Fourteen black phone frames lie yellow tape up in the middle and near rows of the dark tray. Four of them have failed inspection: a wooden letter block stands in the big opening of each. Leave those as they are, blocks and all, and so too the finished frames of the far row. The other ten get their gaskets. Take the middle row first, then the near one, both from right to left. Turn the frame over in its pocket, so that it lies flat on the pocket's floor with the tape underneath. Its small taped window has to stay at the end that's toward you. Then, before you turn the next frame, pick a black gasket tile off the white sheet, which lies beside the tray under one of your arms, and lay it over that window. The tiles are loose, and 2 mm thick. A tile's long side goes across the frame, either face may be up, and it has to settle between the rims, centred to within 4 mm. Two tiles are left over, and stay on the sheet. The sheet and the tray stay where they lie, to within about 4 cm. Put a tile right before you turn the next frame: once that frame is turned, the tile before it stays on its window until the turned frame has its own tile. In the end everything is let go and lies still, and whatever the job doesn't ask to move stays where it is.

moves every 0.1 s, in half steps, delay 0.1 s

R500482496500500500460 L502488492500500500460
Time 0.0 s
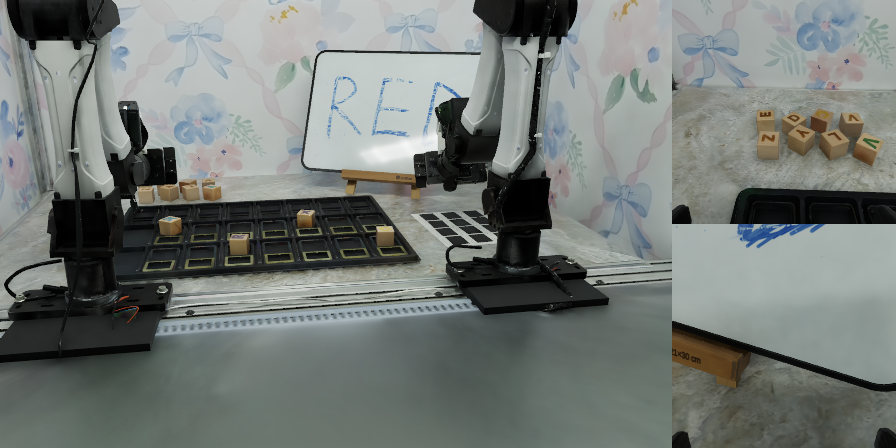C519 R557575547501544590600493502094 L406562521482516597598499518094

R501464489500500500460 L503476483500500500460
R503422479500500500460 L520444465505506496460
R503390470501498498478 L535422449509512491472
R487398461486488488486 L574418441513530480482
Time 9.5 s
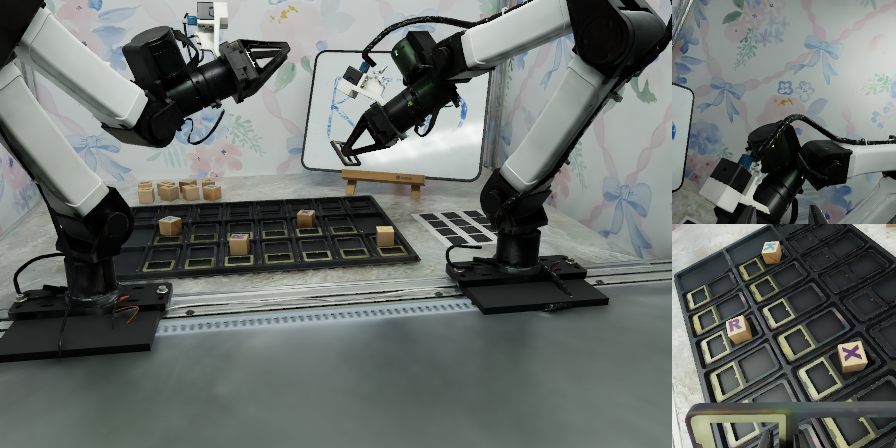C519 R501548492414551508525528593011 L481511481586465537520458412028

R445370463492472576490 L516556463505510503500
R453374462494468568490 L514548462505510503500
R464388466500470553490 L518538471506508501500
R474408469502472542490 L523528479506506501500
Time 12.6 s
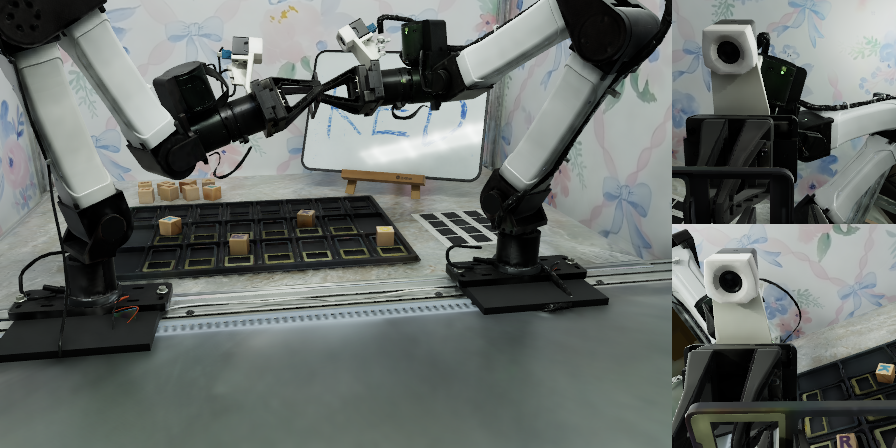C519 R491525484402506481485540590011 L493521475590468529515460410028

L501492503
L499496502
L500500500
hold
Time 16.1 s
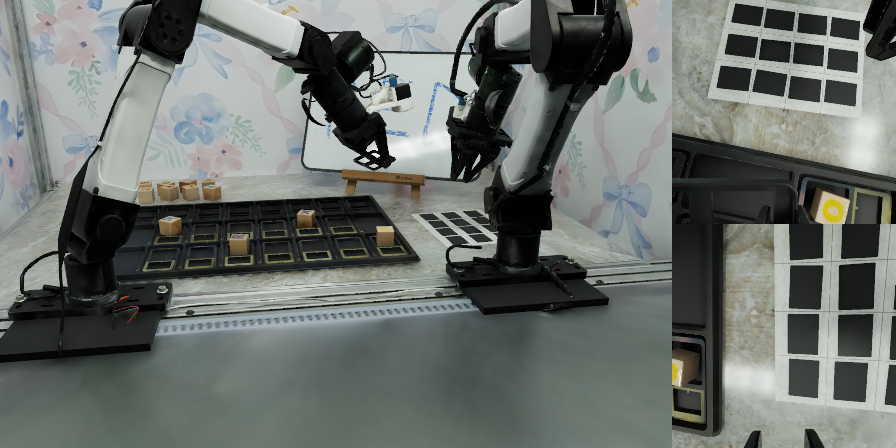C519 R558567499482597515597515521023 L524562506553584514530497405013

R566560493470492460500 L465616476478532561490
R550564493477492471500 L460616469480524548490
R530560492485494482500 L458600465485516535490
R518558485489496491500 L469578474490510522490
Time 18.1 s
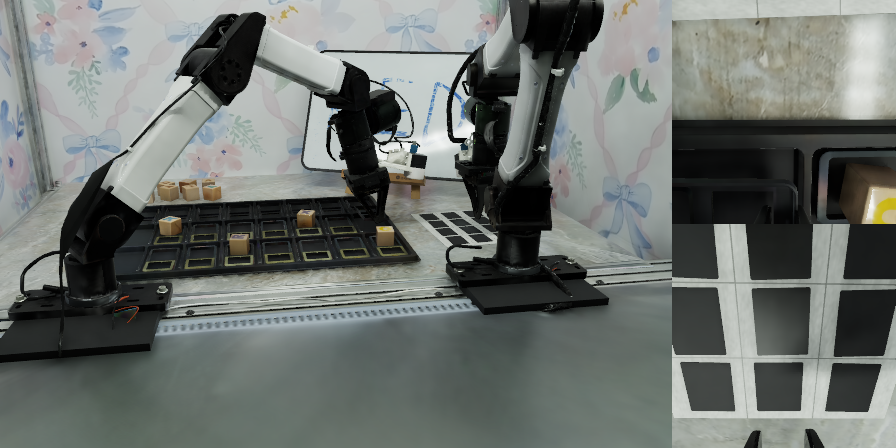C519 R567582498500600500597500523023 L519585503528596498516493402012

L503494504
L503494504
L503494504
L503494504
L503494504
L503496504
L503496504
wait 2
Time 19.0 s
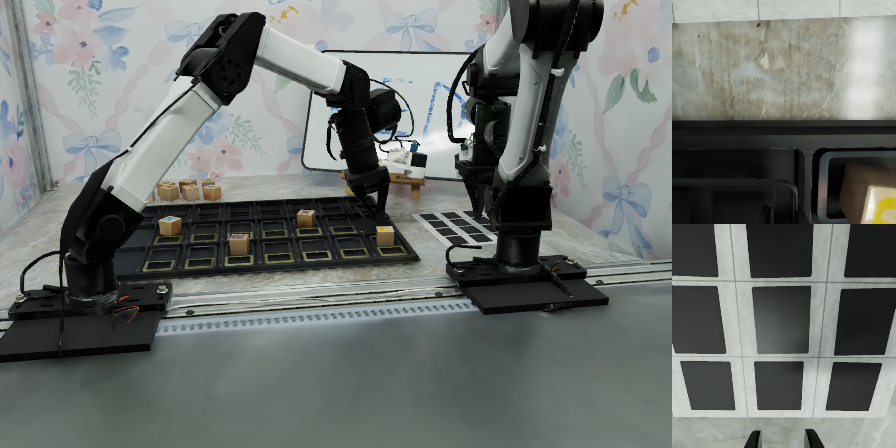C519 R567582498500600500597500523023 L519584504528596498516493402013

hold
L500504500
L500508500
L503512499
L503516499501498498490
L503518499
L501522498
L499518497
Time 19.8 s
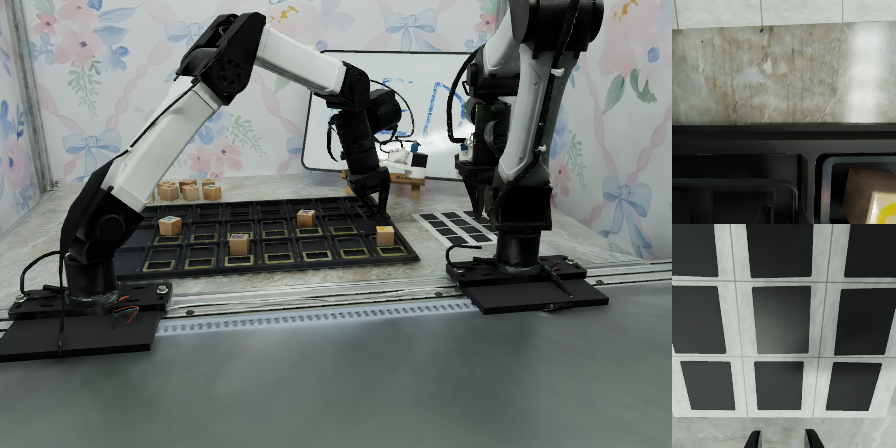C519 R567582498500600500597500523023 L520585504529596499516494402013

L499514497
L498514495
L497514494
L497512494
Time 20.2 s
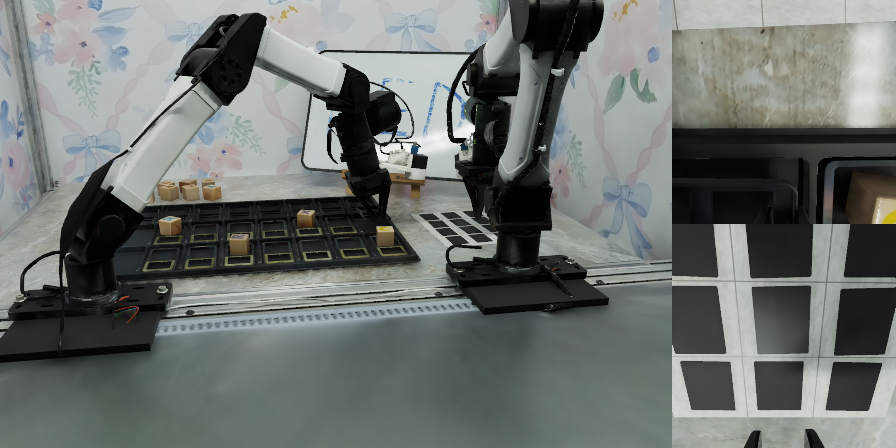C519 R567582498500600500597500523023 L520586504529596499516494402013

L501504498
hold
hold
hold
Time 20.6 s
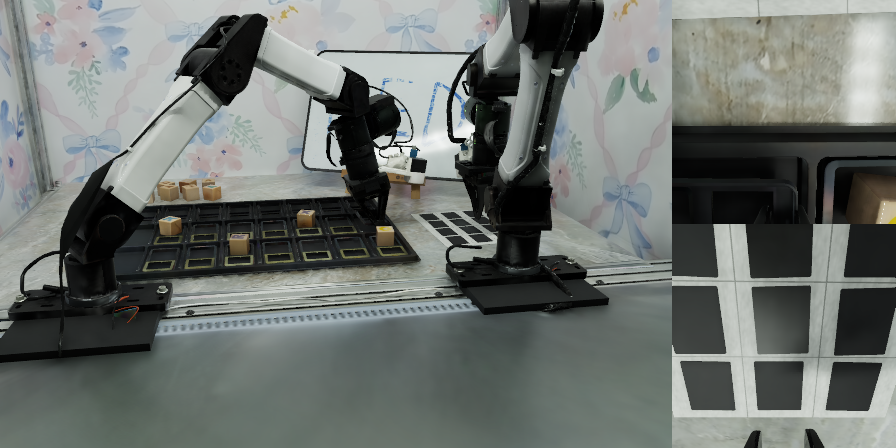C519 R567582498500600500597500523023 L519587504529596498516493402013

hold
R497514501500500500521 L501498498500500500516
R497528501500500500521 L501498498500500500516
R495542502500502500512 L500498500500500500513
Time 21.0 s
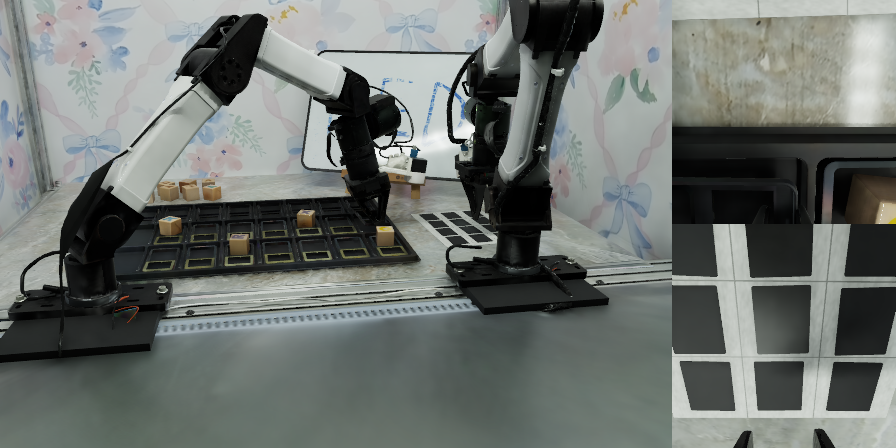C519 R567582498500600500597500523037 L520587504529596499517493402020

R494548506
R494544510
R497534514
R497524517
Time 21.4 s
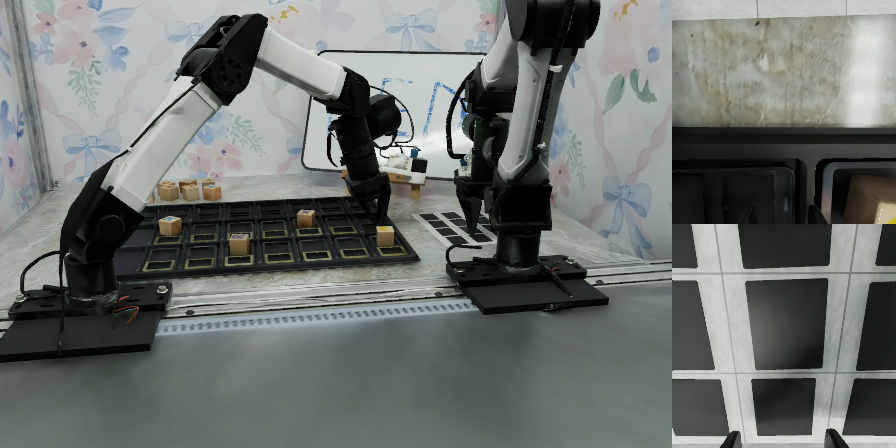C519 R567589496500600498598500522043 L520587504529596498517493402027

R498520515
R499516511
R498512508
R499508506
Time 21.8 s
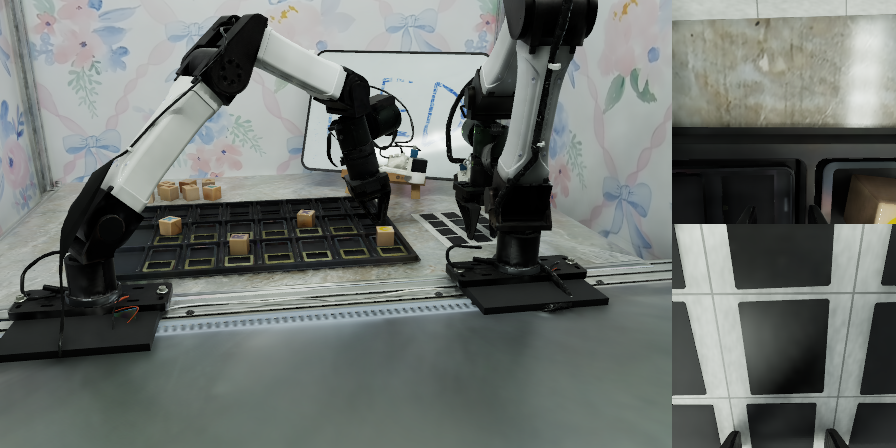C519 R567591497500600500598500521043 L520587504529596498517493402027

R498506503
R499506502
R497506501
R497504501
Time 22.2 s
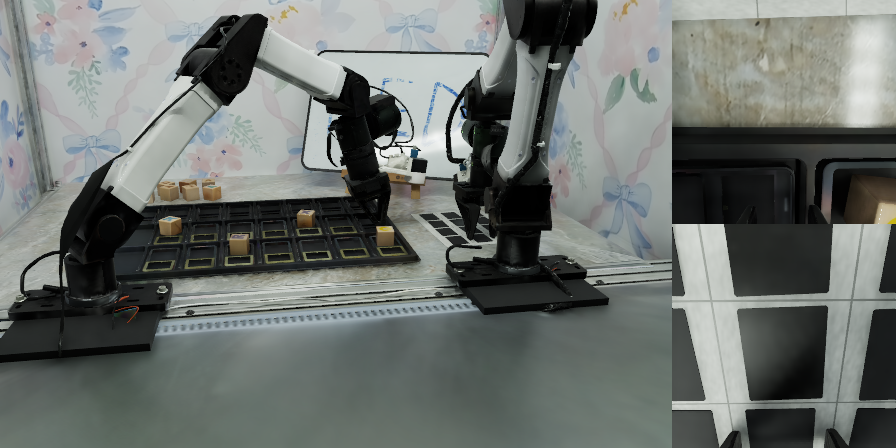C519 R567592498500600500598500521043 L520587504529596498517493402027

hold
hold
hold
R500502500500500500481
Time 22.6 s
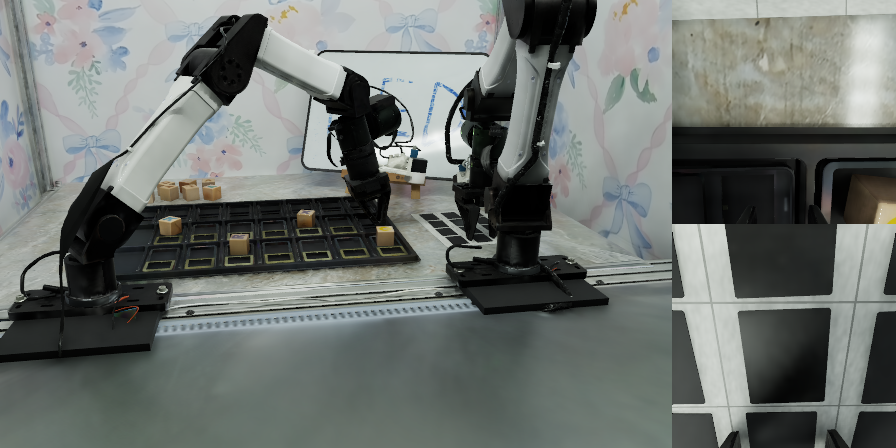C519 R566592498500600500598500522043 L520587503529596498517493402027

R500500500500500500481
R500502500500500500488
R501502498500500500494
R501500498500500500494
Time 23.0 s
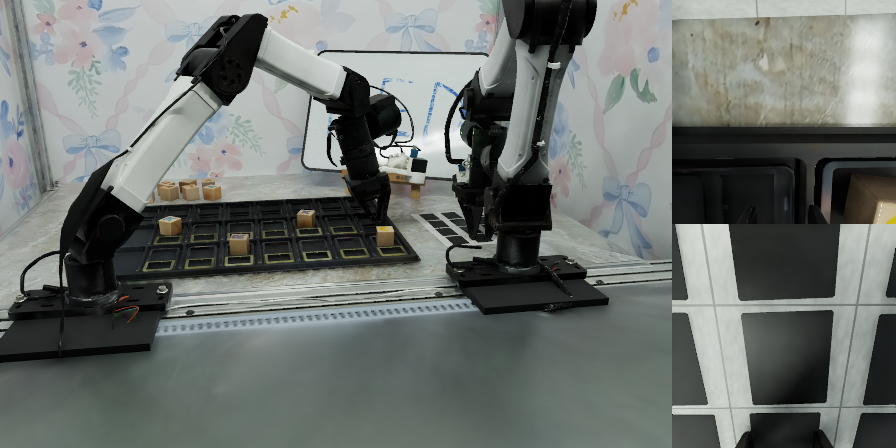C519 R566592498500600500598500522030 L520587504529596498517493402027

R501502498500500500494
R501502498500500500504
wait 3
R501482498 L500482500
R501464498 L500464500
R498420499 L497424501500498496500
R497376505501496498500 L494392499500496496500
R473380512503472499500 L471384498499482477500
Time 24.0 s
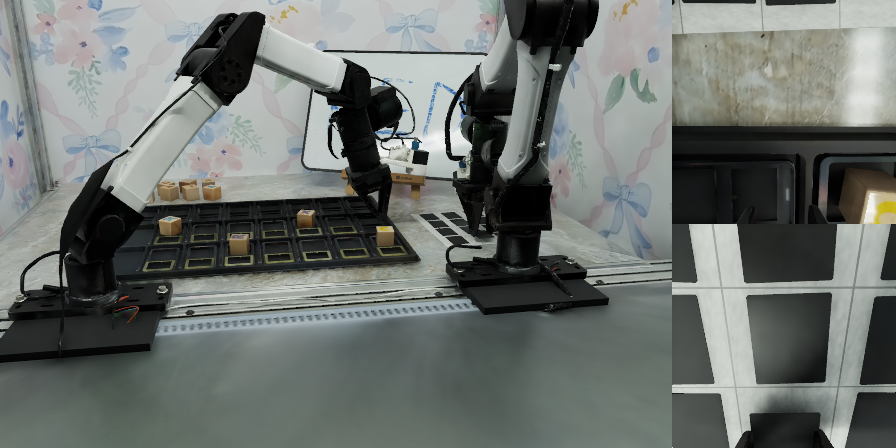C519 R566584499500600501598500522030 L520581504529596499517493402027

R451408502498448499500 L454378497501468457500
R434458486490428497500 L434388500501458441500
R433482488490420497500 L444396519505452429500
R432492503495418497500 L461406529510454421500
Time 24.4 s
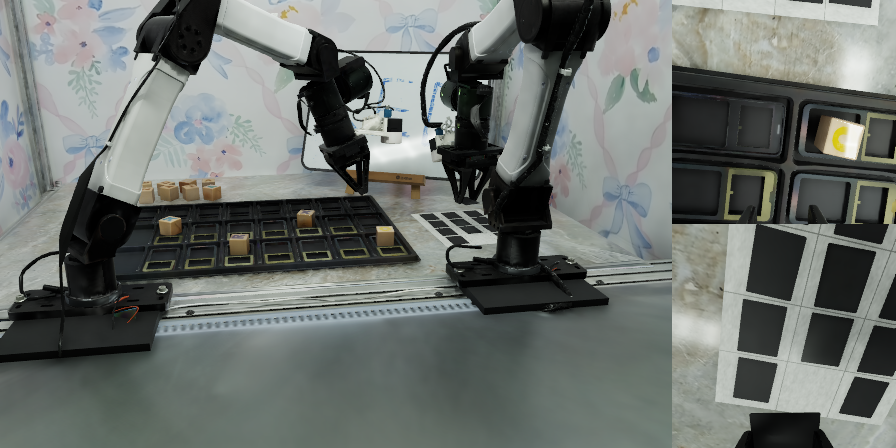C519 R556575500500600500586500550030 L507567502545589505533488406027

R428492515498416499500 L467412527510456416500
R423488523502414501500 L465404526512460413500
R417488529505414503500 L461390529516464410500
R412490531507414504500 L456376530520468406500
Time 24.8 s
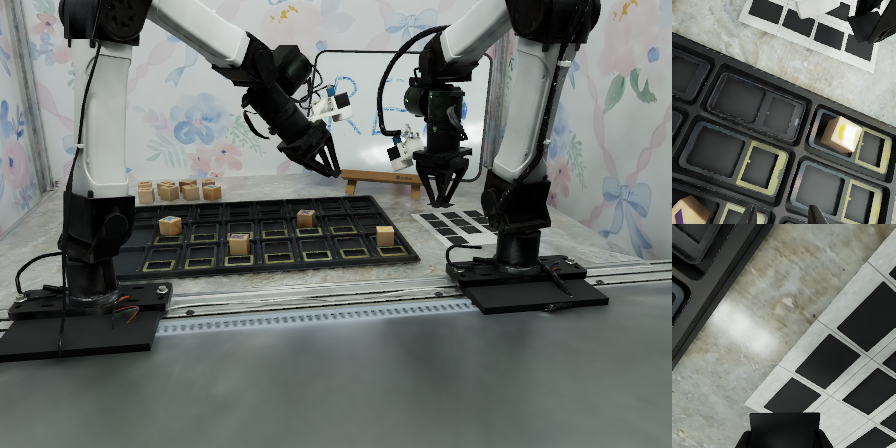C519 R544576501501600497558502582030 L496560504568570520550476417027

R409492532507414504500 L448370528523474405500
R406492532507414504500 L442368522527480410500
R405492534505416503500 L437366518532486415500
R411498533505422503500 L441370511535494425500
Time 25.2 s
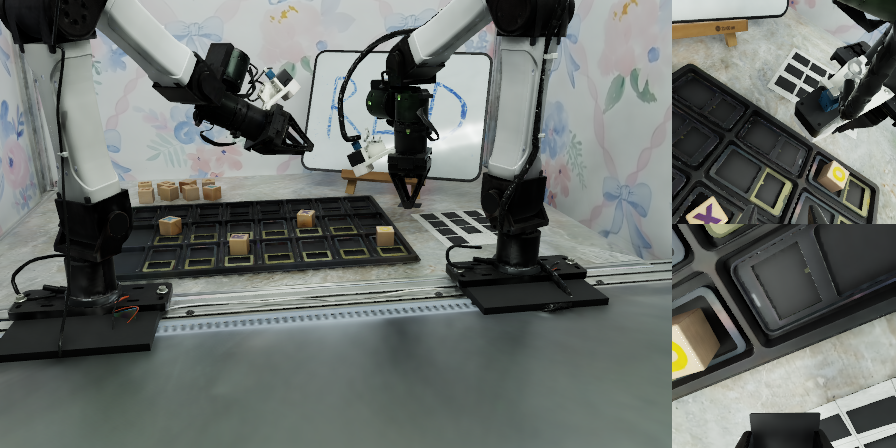C519 R530578504501600498518502598030 L484549508584538539553460425027

R417508529505428503500 L444374505537500434500
R445528524505448503500 L457390499534504448500
R466546520505464503500 L466406490531506460500
R483544518505480503500 L472420484528508470500
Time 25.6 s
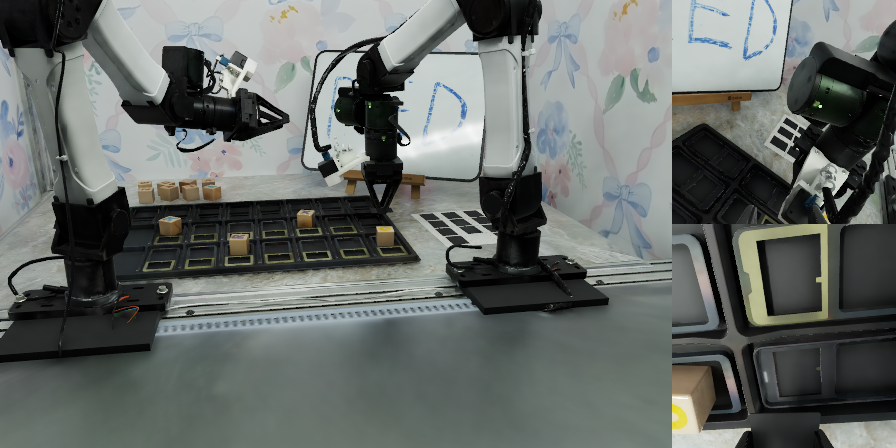C519 R520583507501600498490502600030 L475537511588512545546455423027

R491540511503488502500 L472432484525506475500
R492526509503492502500 L479450484521506482500
R493518508503494504500 L489464482516506488500
R494508506503494502500 L496476482513506493500
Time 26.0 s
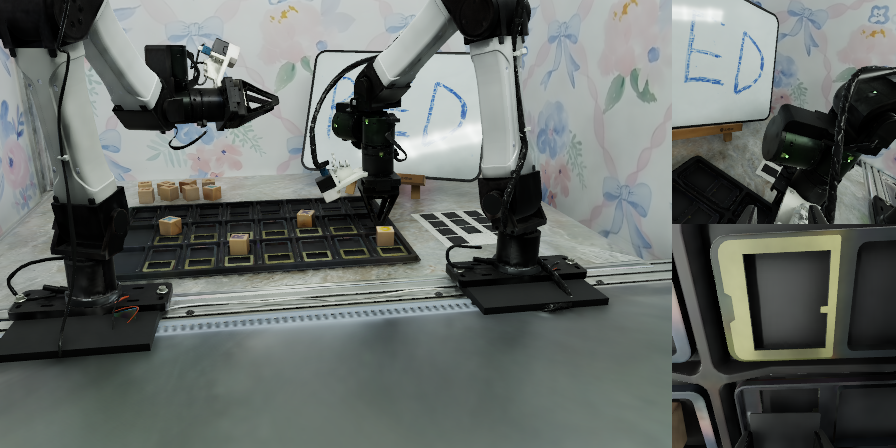C519 R519589507501600499487501599030 L472531511589500545541457419027

R495502504 L497484485509504496500
R498498503 L496488486509502496500
L495490488508502498500
L497490489508500498500
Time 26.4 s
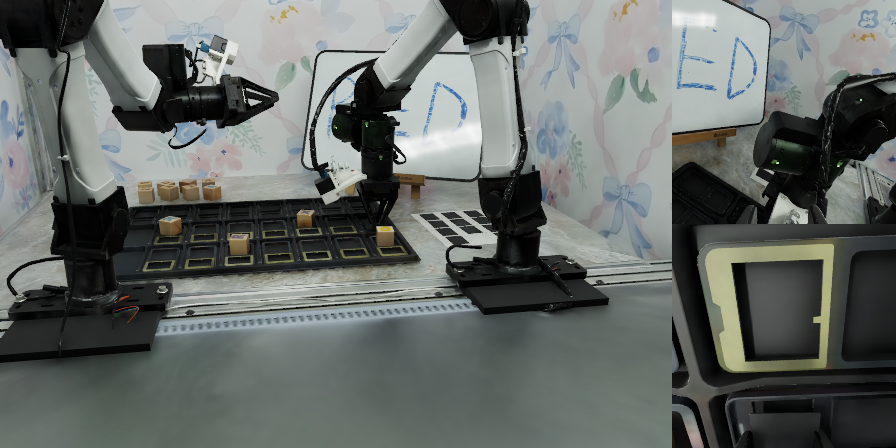C519 R518589508500600500487500599030 L472530510590499543539458418027

L497488494507500499500
L498490495
L499494497
L500502500
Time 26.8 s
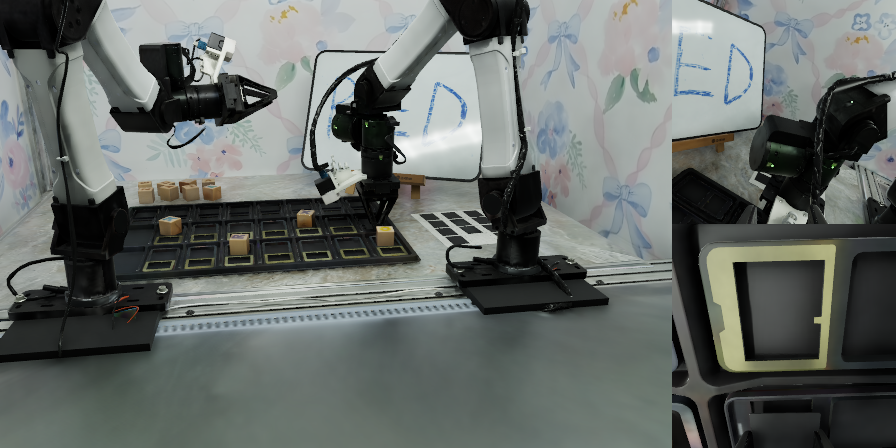C519 R518589508500600501485499599030 L471528509590497543538460417027

L501504503
L501504503
L501504503
L501504503
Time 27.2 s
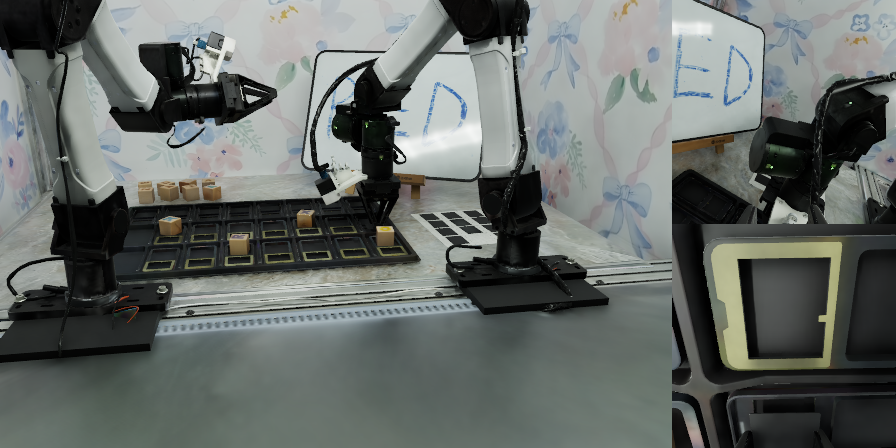C519 R519590508501600500484500599030 L471528509590497543538460417027

L501504503
R496498503 L499504502
R496498503 L499504502
L502504501
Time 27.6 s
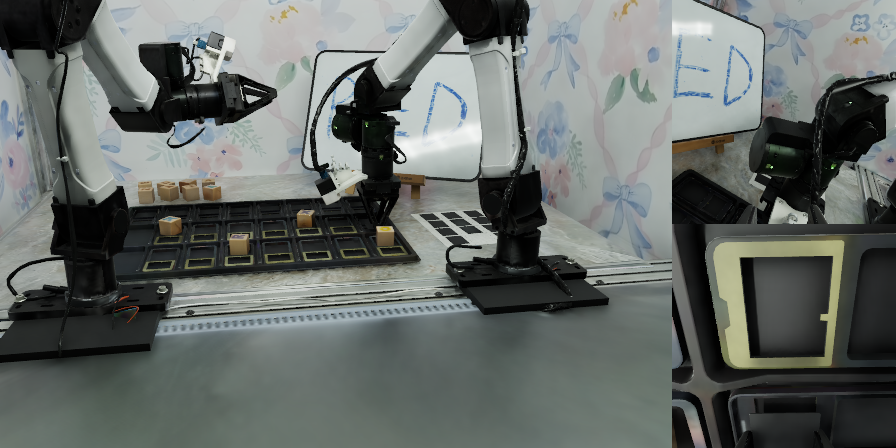C519 R519589508501600500484500599030 L471528509590497543538460417027

L501504503
L499504502
hold
R497500501
R497502498
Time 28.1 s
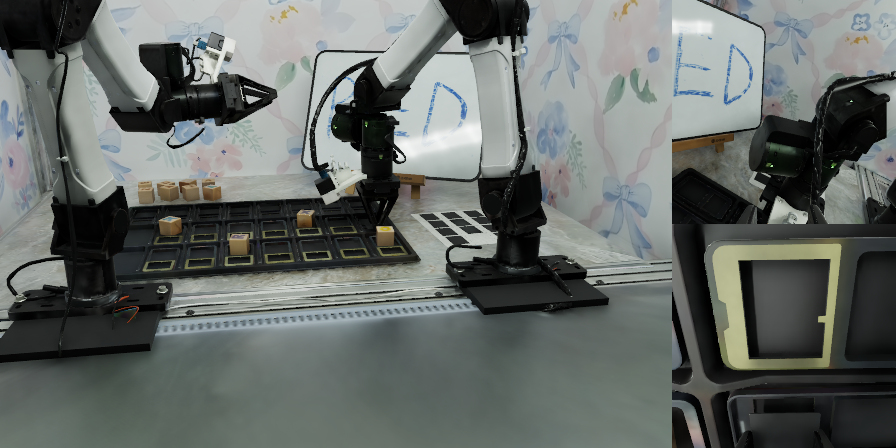C519 R518589508501600500484500599030 L471529509590497543538460417027

R497502498499500502500
R497502498
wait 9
R498502499
hold
hold
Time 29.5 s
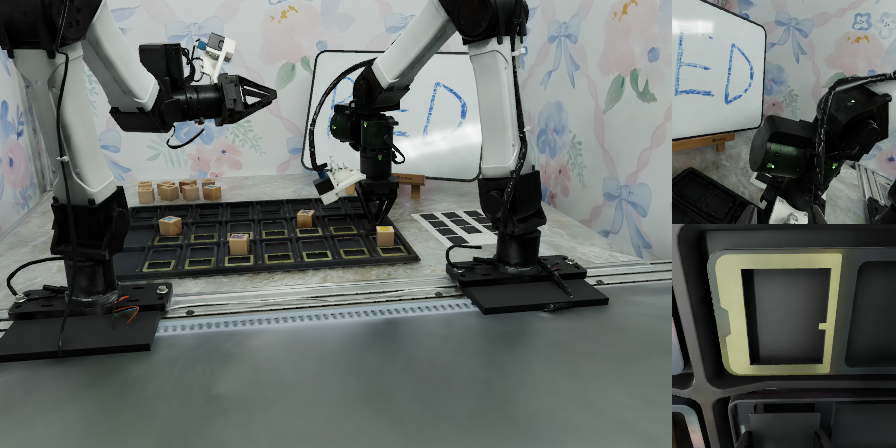C519 R518589508500600500484500599030 L471529509590497543539460417027

hold
hold
hold
R501502498498500499514
R501502498498500499506
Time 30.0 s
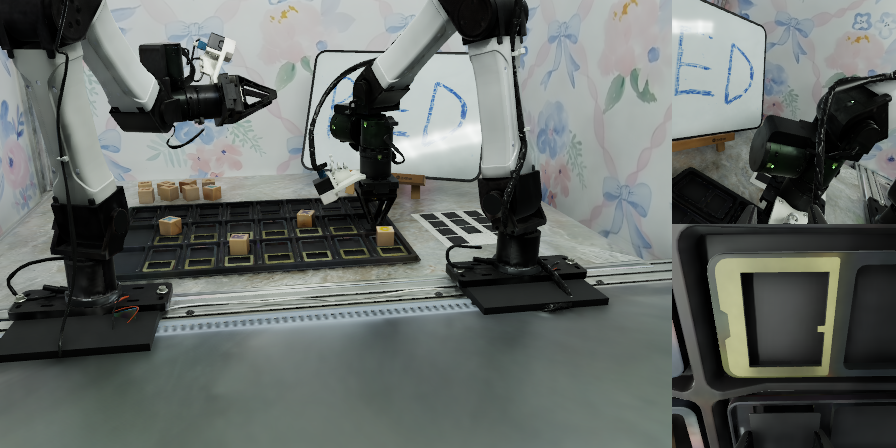C519 R518589508500600500484500599033 L471529509590497543539460417027

hold
hold
hold
hold
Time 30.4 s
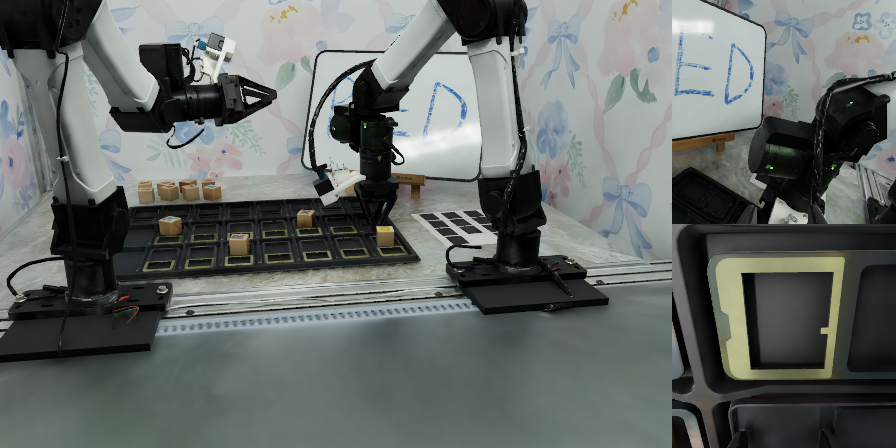C519 R518590507500600499484501599037 L471529509590497543539460417027

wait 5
R500480500
R500464500
R482440504
R466424508
R437450511503498502500
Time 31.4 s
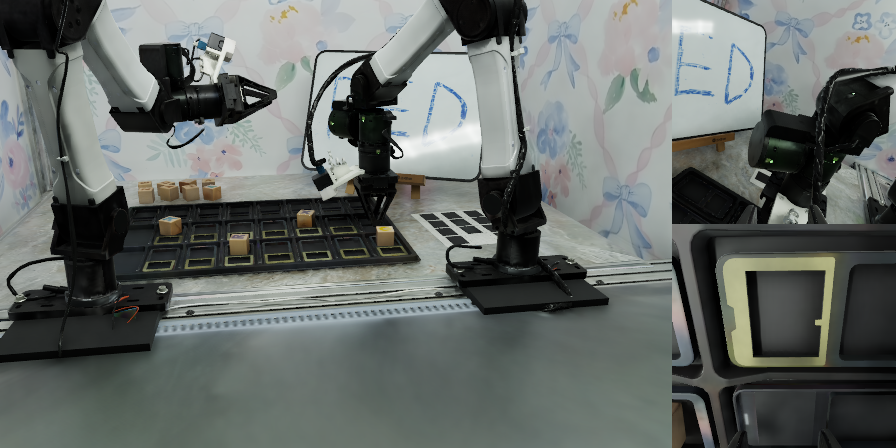C519 R515584509500600499484501599037 L471529509590497543539460417027

R420488508
R434534500
R450556499497504494500
R473548503
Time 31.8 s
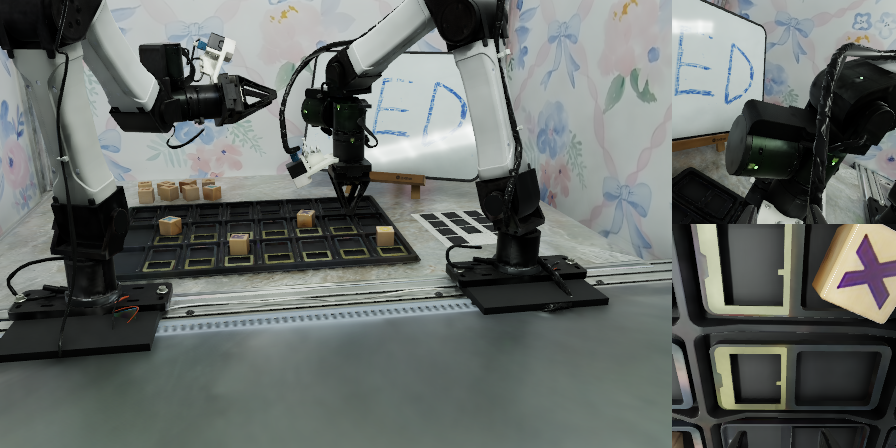C519 R505585509501600498482503598037 L471529509590497543539460417027

R480534512505504503500
R483522514509502505500
R489520512507502504500
R495520504
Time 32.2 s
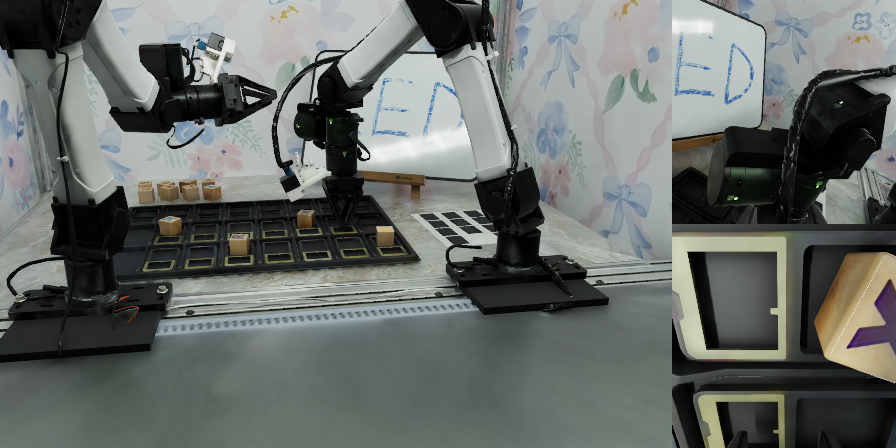C519 R502589510500600499484501599037 L471529509590497543539460417027

R499518502
R503512499
R503510499
R503510499
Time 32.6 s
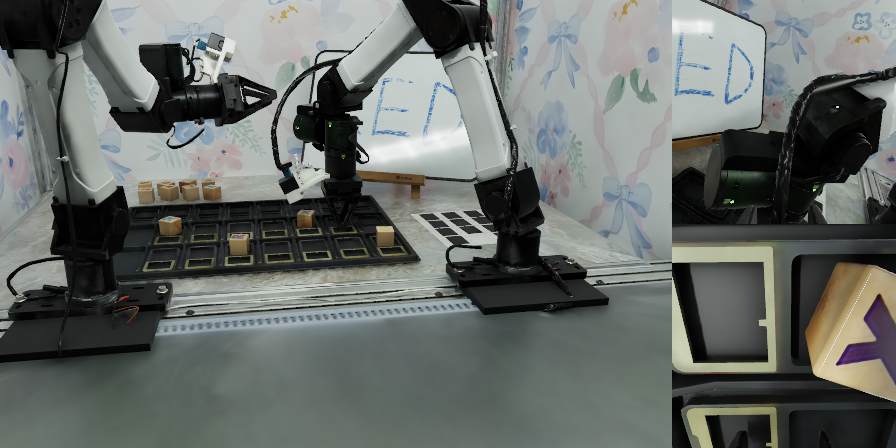C519 R502590510500600499484501599037 L471529509590497543539460417027

R503510499
R503508499
R502504501
hold
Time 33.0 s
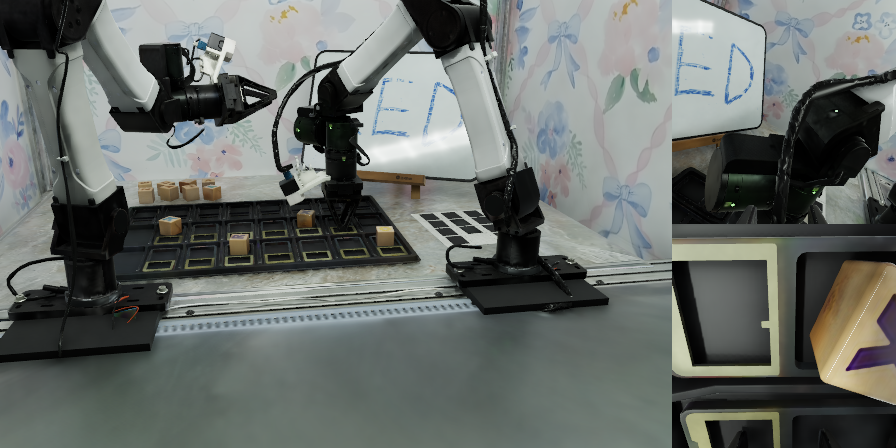C519 R502591510500600499484501599037 L471529509590497543539460417027

hold
hold
hold
hold
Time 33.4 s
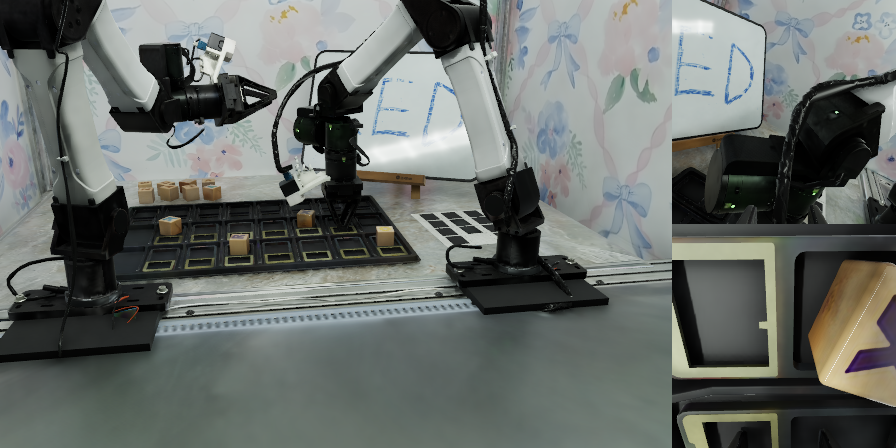C519 R502591510500600500484500599037 L471529509590497543539460417027

R500500500500500500463
R500500500500500500463
R498500499500500500483
R500500500500500500489 L501498498
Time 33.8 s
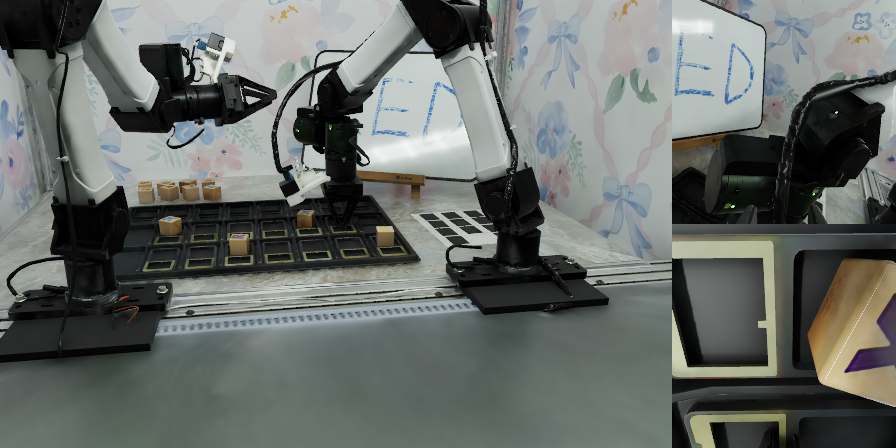C519 R502591510500600500484500599011 L471529509590497543539460417027

R500482500500500500489
R500462500500500500489
R500418500501502503490
R497376501502506508490
R491360500507522529490
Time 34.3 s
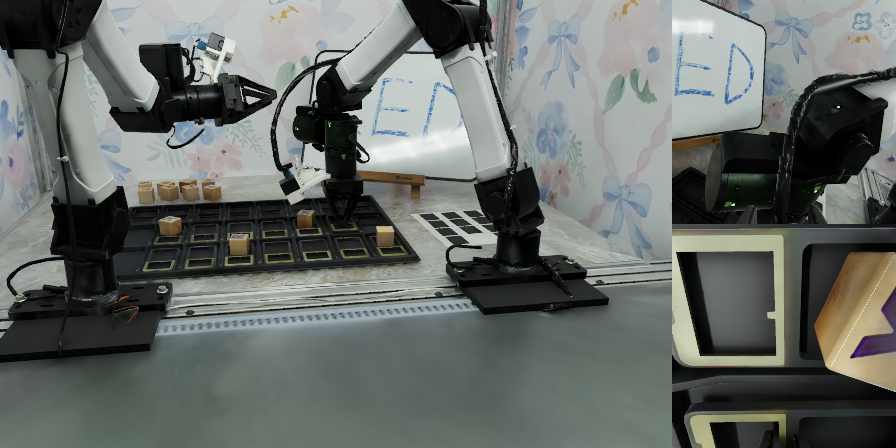C519 R502588510502600499485501599011 L471529509590497543539460417027

R492362493509536546490
R494386485506546558490
R492412486502552565490
R480424491501552572490
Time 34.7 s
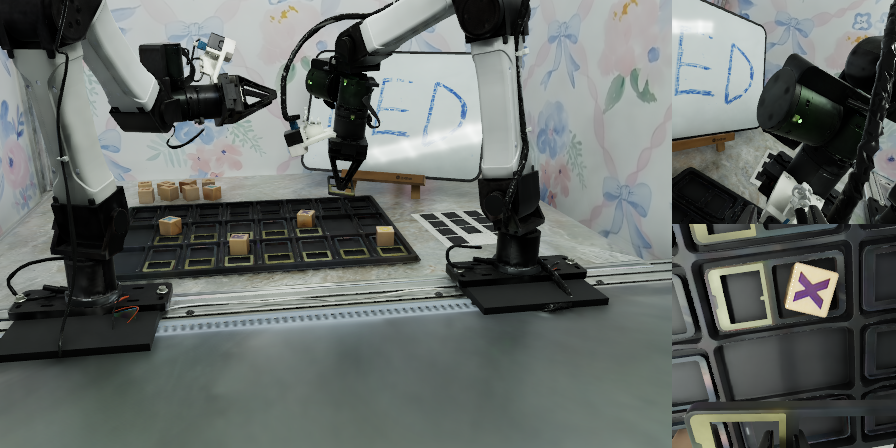C519 R503569508481598506504494600011 L471529509590497543539460417027

R470420497500550578490
R460406503501546585490
R458396506502544591490
R456390505500538594490 L504496500499502497500
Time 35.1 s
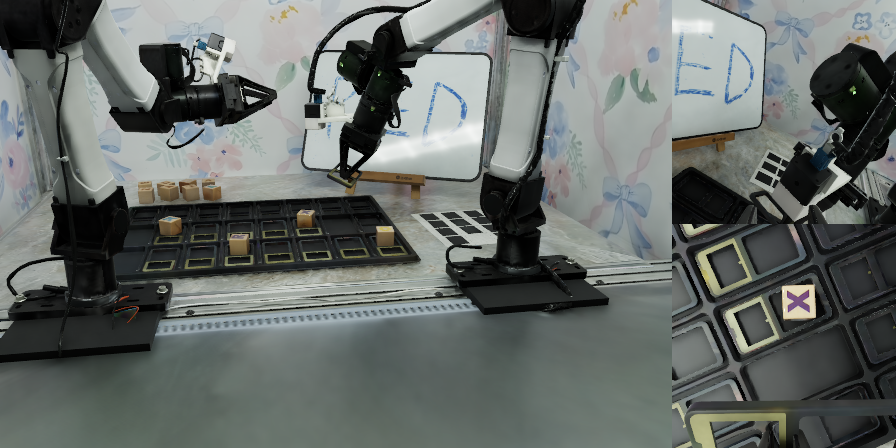C519 R503563506457590513528499596011 L471529509590497543539460417027

R457384503499532596490 L508492502501506494500
R458376506498524598490 L515486506501510489500
R459368504499518600490 L524482511501514487500
R461358501498508602490 L534472512501522482500
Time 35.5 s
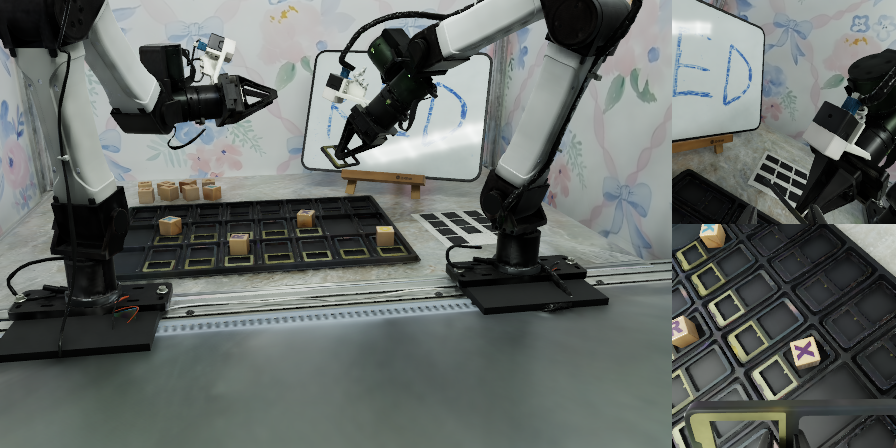C519 R500552504427564522544519588011 L472529511591496542536458417027

R463348496500500603490 L543458513503530479500
R465338492502490599490 L547454510505534478500
R470332488505482597490 L546454507505534480500
R477338485509474585490 L543458501504534481500
